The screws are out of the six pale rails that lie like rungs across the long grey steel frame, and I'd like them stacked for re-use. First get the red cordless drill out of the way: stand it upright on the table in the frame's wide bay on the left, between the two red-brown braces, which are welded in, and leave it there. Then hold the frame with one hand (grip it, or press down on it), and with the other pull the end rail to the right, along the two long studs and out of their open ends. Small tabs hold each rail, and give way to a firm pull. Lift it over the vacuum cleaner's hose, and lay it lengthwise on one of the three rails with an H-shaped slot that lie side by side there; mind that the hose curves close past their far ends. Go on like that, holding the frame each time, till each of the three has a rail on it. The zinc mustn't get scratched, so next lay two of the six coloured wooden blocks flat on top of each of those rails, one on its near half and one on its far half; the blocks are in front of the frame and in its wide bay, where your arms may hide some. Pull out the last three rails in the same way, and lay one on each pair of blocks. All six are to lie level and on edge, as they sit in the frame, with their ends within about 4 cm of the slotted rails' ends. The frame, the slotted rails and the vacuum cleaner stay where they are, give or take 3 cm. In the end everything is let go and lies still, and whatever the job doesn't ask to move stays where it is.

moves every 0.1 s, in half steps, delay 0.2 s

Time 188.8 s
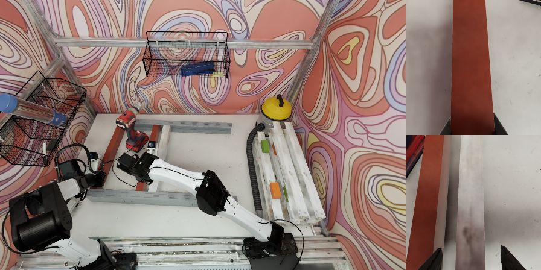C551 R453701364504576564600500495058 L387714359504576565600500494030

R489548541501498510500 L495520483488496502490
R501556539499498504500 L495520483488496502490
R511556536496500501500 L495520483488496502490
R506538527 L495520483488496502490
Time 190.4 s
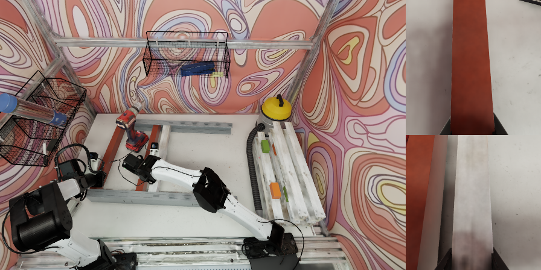C551 R453711370503575566600501494035 L387714359504576565600500494030

R605614487468520491490 L463570425459476508490
R627582499481512437490 L442566424459470516490
R648546514497502384490 L420564420459462523490
R650552511494504383490 L420562420459462523490
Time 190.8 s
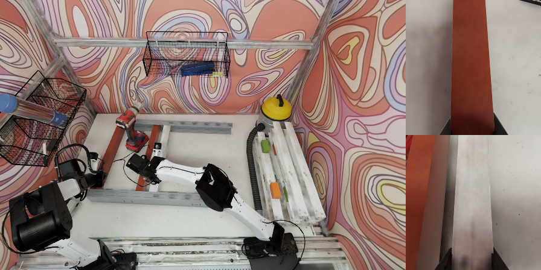C551 R453711370496574567599510495035 L387714359504576565600500494030

R652556505494504395490 L418562420459462523490
R652554505490504411490 L418562420459462523490
R650556505487506416490 L420562420459462523490
R610534513490508459490 L469570424460478506490
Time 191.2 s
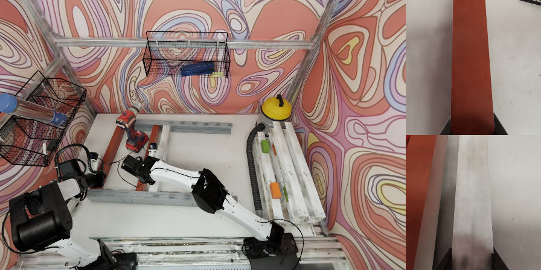C551 R453711371507572569600495495035 L387714359504576565600500494030

R571510522490510503490 L519576430459494489490
R579504514490508501490 L516576428459492489490
R590502502486506494490 L514576427460492491490
R571502500487508491490 L504546457474494495490
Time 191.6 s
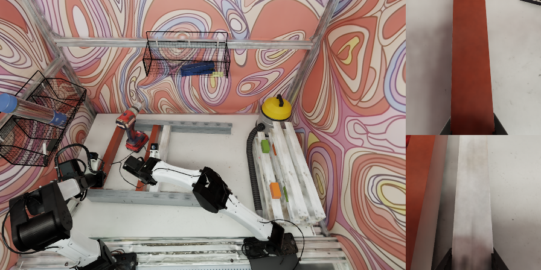C551 R455711371504572570600498496035 L387714359504576565600500494030

R554502498487508491490 L493518485490496501490
R546502499491510490490 L493518485490496501490
R544502499491510490490 L495520483490496501490
R544502499491510490490 L495520483488496502490
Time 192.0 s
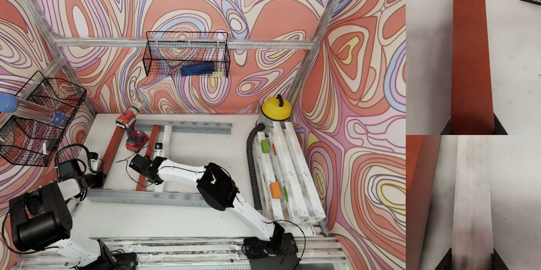C551 R458711370501574568600500499035 L387714359504576565600500494030

R544502499491510490490 L495520483488496502490
R544502499491510490490 L495520483490496501490
R544502499491510490490 L495520483490496501490
R544502499491510490490 L495520483488496502490
R543502497491510490490 L495520483488496502490
R539502499493508490490 L495520483488496502490
R533502498495506489490 L495520483488496502490
R529502500497506490490 L495520483488496502490
R525502501499504490490 L495520483490496501490
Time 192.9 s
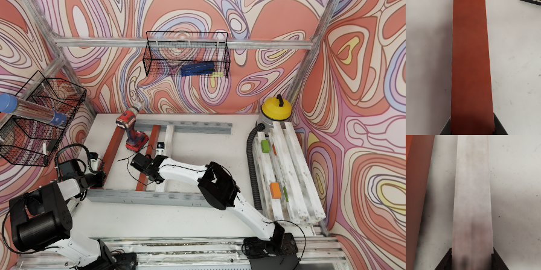C551 R460711370503576565600500496035 L387714359504576565600500494030

R521502500500502492490 L495520483490496501490
R519502501502502491490 L495520483488496502490
R517502501502500491490 L495520483488496502490
R517502501502502491490 L495520483490496501490
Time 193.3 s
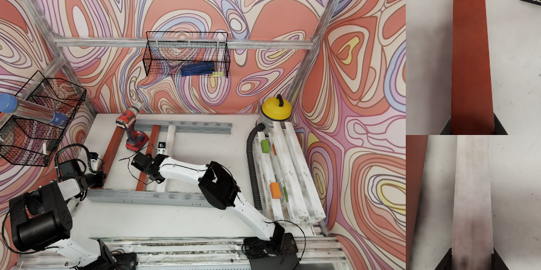C551 R461711370503577564600500495035 L387714359504576565600500494030

R529468506513500496490 L495548456475490499490
R538434509525498499490 L496574430460486498490
R559438509525496499490 L496572430461486497490
R555442511524494503490 L496572432461486497490
R546444513524492510490 L496572432461488497490
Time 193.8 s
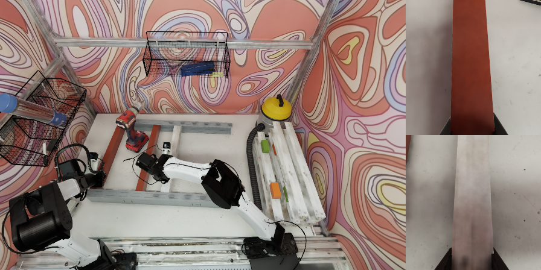C551 R472711369510576564600494493035 L387714359504576565600500494030

R538446514523490514490 L496572432461488497490
R529446514522488516490 L496572432461486497490
R525446513522488518490 L496572432461486497490
R525446513522486518490 L496572432461488497490
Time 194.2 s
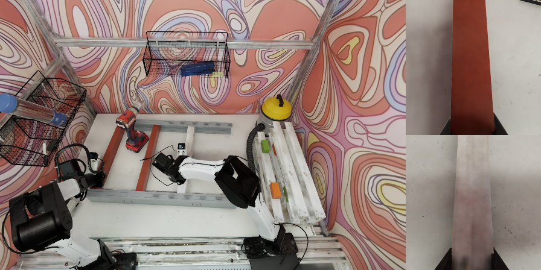C551 R489711368513575565599490491035 L387714359504576565600500494030

R524446516522486518490 L496572432461486497490
R526446517520488519490 L496572432461486497490
R523446520520486519490 L496572432461488497490
R534446521522490516490 L496572432461488497490
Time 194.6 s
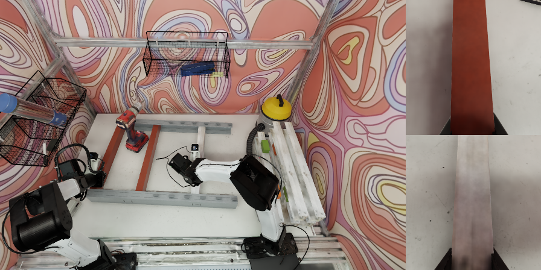C551 R503711367512575565599490493035 L387714359504576565600500494030

R542446523522490512490 L496572432461486497490
R532448524523488514490 L496572432461486497490
R528448525523486514490 L496572432461488497490
R533448528525488513490 L496572432461488497490
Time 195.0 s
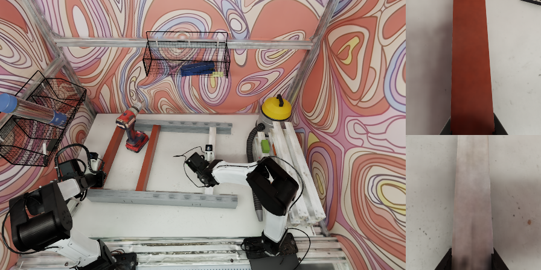C551 R517711366513576564599490492035 L387714359504576565600500494030

R545448530524488510490 L496572432461486497490
R545448530525486507490 L496572432461486497490
R535448533526482509490 L496572432461488497490
R534444538528484508490 L496572432461488497490
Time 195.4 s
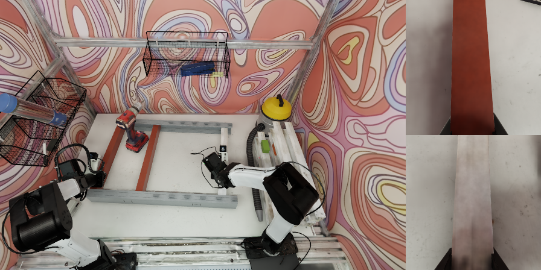C551 R534711365514576564599490491035 L387714359504576565600500494030

R535440542530484508490 L496572432461486497490
R530436545530478508490 L499558448470490497490
R521430550533476511490 L504544463478494496490
R505428553534474515490 L499530475485496498490
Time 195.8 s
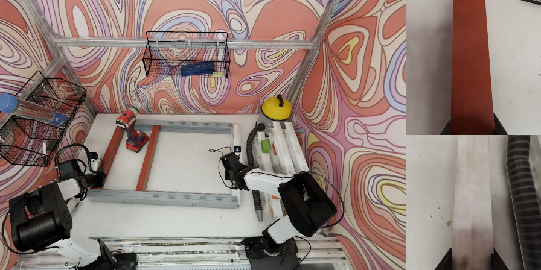C551 R548711364516576563599490488035 L387714359504576565600500494030

R491426555536474514490 L493518485490496501490
R476412547530476510490 L493518485490496501490
R475400537523482506490 L493520485490496501490
R473366529521486502490 L493520485490496501490
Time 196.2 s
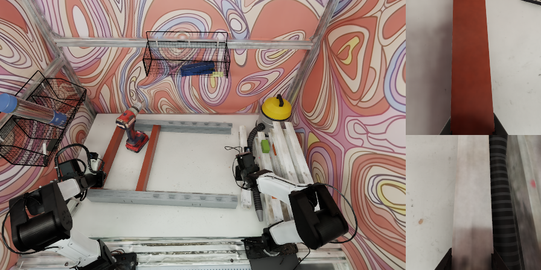C551 R557710363510578562600494493035 L387714359504576565600500494030

R473336527524488503490 L495520485490496501490
R471314530528490504490 L493520485490496501490
R471310528530490503490 L493520483490496501490
R479318521530486503490 L495520485490496501490
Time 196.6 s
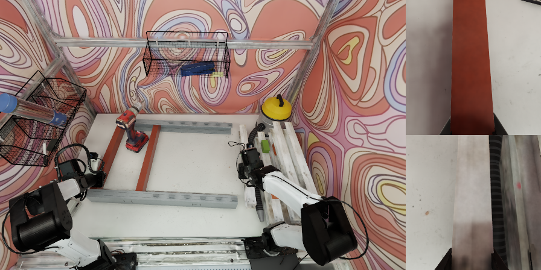C551 R557697360509579561600494494035 L387714359504576565600500494030

R489324512530482503490 L493520485490496501490
R519362494526474505490 L493520485490496501490
R543394485525468505490 L493520485490496501490
R567428480522472504490 L493520485490496501490
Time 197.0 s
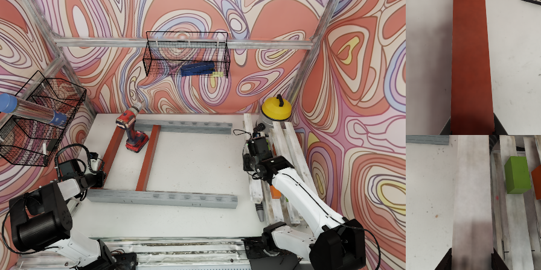C551 R561679358508577563600494494035 L387714359504576565600500494030

R570448481521472502490 L493520485490496501490
R548476488517476501490 L493520483490496501490
R530494495515480500490 L493520485490496501490
R497480518520478498490 L493520485490496501490
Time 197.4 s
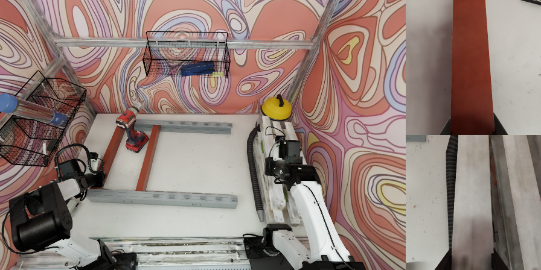C551 R581678347510580559599497488035 L387714359504576565600500494030

R483474528520478496490 L495520483490496501490
R481468533518480497490 L495520485490496501490
R481466533518480497490 L493520485490496501490
R481466533518482497490 L493520485490496501490
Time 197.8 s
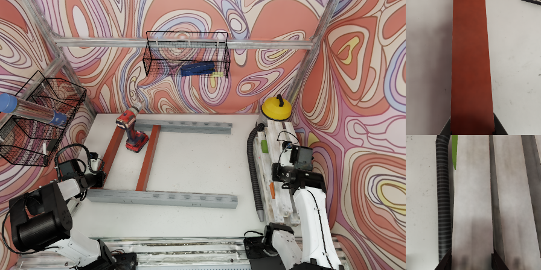C551 R582679345508580559599498490035 L387714359504576565600500494030

R481466533520482496490 L493520483490496501490
R483466534520484496490 L493520485490496501490
R486462536522486496490 L495520485490496501490
R491464534522490496490 L493520485490496501490
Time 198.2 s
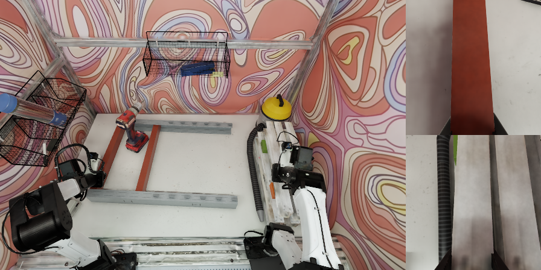C551 R582680344506581558600498492035 L387714359504576565600500494030

R502464533520496496490 L493520485490496501490
R507466529518500497490 L493520485490496501490
R507472523516502497490 L493520485490496501490
R507476517512502498490 L493520485490496501490
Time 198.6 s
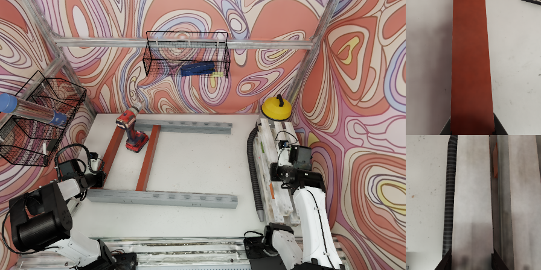C551 R580679346503579561600498498035 L387714359504576565600500494030

R505482511508502498490 L493520485490496501490
R504488505 L495520485490496501490
R502494501 L493520485490496501490
L493520485490496501490
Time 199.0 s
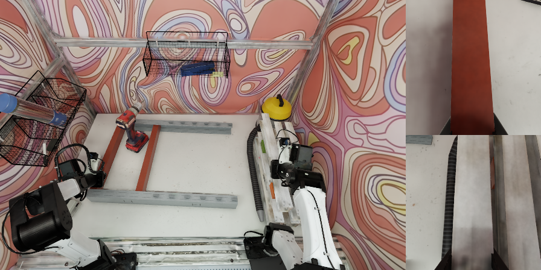C551 R580676349503575566600497498035 L387714359504576565600500494030

R501502496 L493520483490496501490
R501502496 L493520485490496501490
R501502496 L495520485490496501490
R501502496 L493520485490496501490
R501502496 L493520485490496501490
R501504498 L493520485490496501490
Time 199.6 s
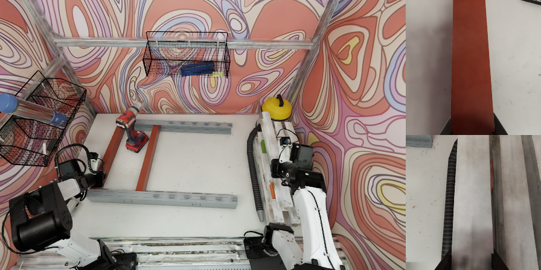C551 R580675349504575566600497498035 L387714359504576565600500494030

R499504498 L493520485490496501490
R499504498 L493520485490496501490
R500516500 L503472524511508503490
R501530502 L513426565535520506490
R501544502494500502490 L513428563535520506490
R500558500494500502490 L512430559533518507490
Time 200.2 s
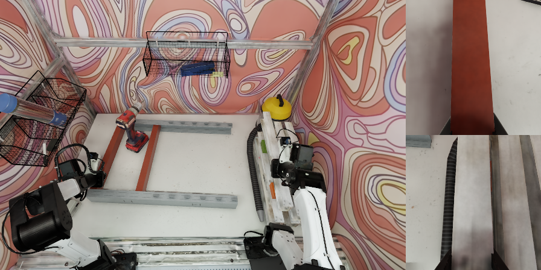C551 R581675349504575566600496497035 L387714359504576565600500494030

R499558496492500502490 L512432559533518505490
R499556496492500502490 L512432559533518505490
R498546492492500502490 L512430559533518505490
R499540490490500503490 L512432559533518505490
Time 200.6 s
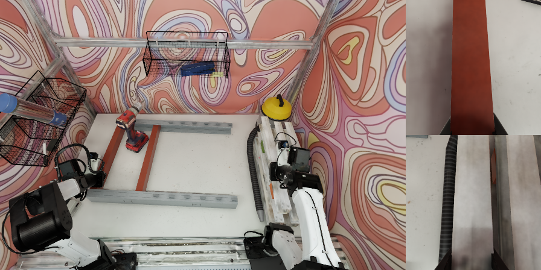C551 R580682348504577564600497498035 L387714359504576565600500494030

R499538490490500503490 L509432558533518505490
R497538490490500503490 L508434556531516505490
R497538490490500503514 L507438552531516505529
R497538490490500503510 L509442550530514503529
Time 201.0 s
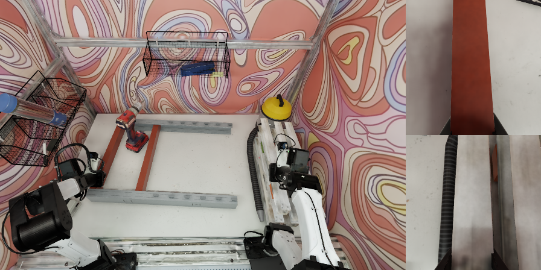C551 R580683348504577564600497498035 L387713359504576565600500494030

R499538490490500503509 L507446546530514503525
R498538486489500503500 L508478519515506502500
R497536484487500504500 L507512496
R497528484489500503500 L506526486493498496500
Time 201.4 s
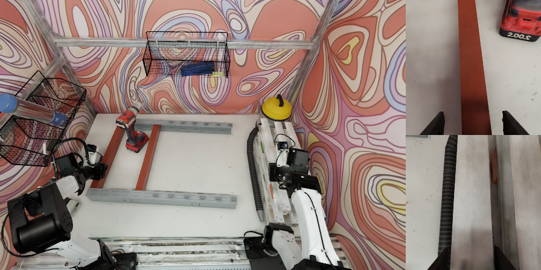C551 R580683349504576565600497498045 L387703367506565576599505488057

R494502466484500503500 L500514473490488501500
R490476447480500504500 L493498462490478507500
R492428446486500502500 L492472459492472515500
R497382455498500501500 L488454460496468520500
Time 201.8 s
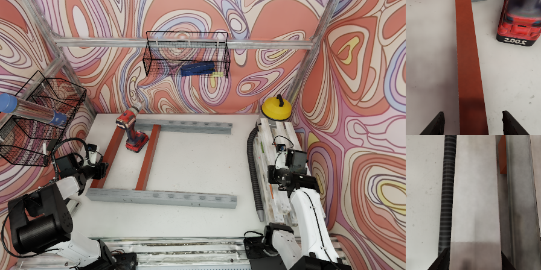C551 R579687345502581558600499498045 L389703366505564576599507488057

R486384469506514498500 L482476447486464517500
R471414473505526496500 L475510430475460514500
R423456481502526499500 L487530429468460505500
R398474493502528501500 L505534434465464500500
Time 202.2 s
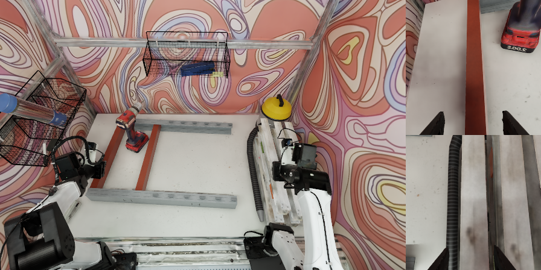C551 R578671343503579561600498496045 L389693363493561579599517496057

R379478501505526503500 L519536446468472499500
R379482507507526502500 L519540451473478500500
R378482510509524502500 L505536461479480500500
R376478510509520503500 L492532465484482501500
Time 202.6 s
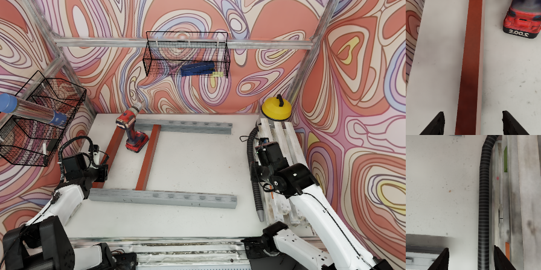C551 R551669340500581559600499502045 L394695357485569570598518503057

R387474513509518503500 L486524473487484500500
R397470512511514503500 L485518477490486501500
R428472511511512501500 L487516479490488501500
R450476509508508500500 L487516479490488501500
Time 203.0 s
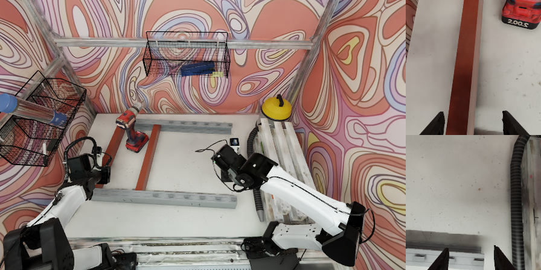C551 R528670341501582557600498501045 L394697355483572568598518505057

R484478509508508500500 L488514483492490500500
R500478506508506498500 L492510488494492502500
R508480506508506498500 L496504495
R508480506507504496500
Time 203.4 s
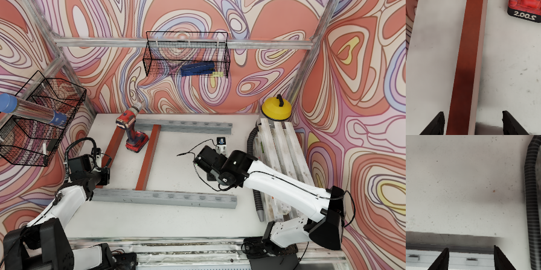C551 R521669341501581558600499500045 L393698353480574564598519509057

R506480507507504496500
R506480505507502496500
R506484505506502498500 L503498503
R505490503 L503498503
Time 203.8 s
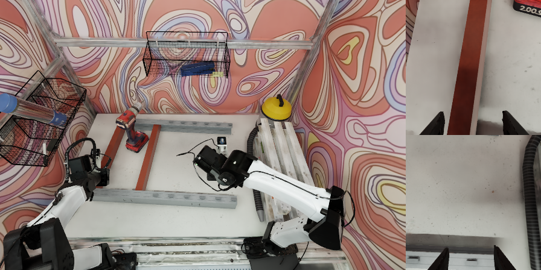C551 R521668342502580559600499498045 L392699352478575563597520511057

R504496501
R502496501
hold
hold
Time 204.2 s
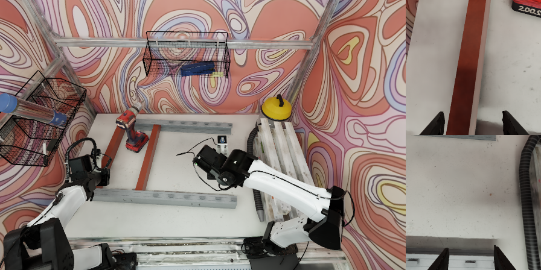C551 R522667342503580561600498498045 L393699353478575563597520510057

hold
hold
hold
hold
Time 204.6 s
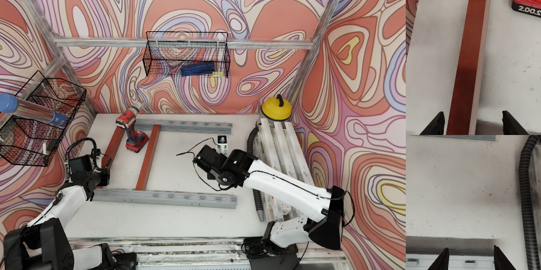C551 R522667342503580561600498498045 L393699353478575563597520510057

hold
hold
hold
hold
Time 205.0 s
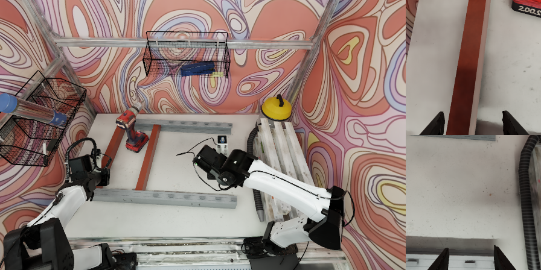C551 R522667342503580561600498498045 L393699353478575563597520510057

hold
hold
hold
hold
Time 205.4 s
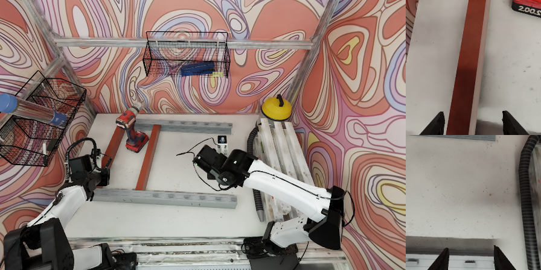C551 R522667342503580561600498498045 L393699353478575563597520510057

done
